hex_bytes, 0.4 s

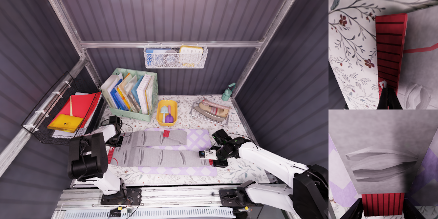R 286 754 219, -15 99 1, 7 0 100, 53. L -341 770 322, -38 93 1, 92 38 -5, 0. Camera 798, 0 78 63, 100 0 0

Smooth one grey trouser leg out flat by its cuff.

8137FC8087FA80880B21A800800800800800800FFF
